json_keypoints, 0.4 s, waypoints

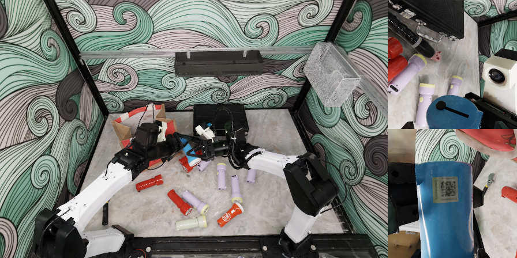R 279 52 226, -15 98 -10, 38 -4 -92, 42. L 312 79 246, 56 -67 -48, 0 -58 81, 64. Camera -161 25 879, 66 2 -75, -1 -100 -3
{"right": {"points": [296.4, -65.9, 238.4, 267.1, 53.5, 254.7, 290.7, 51.0, 197.3]}, "left": {"points": [244.8, 160.2, 303.7, 312.2, 54.8, 280.2, 312.1, 104.0, 211.5]}}

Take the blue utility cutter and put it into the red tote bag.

{"right": {"points": [296.3, -65.9, 238.4, 271.5, 53.0, 243.6, 286.0, 51.4, 208.5]}, "left": {"points": [252.3, 155.0, 302.0, 320.5, 49.6, 280.0, 320.6, 99.0, 210.2]}}
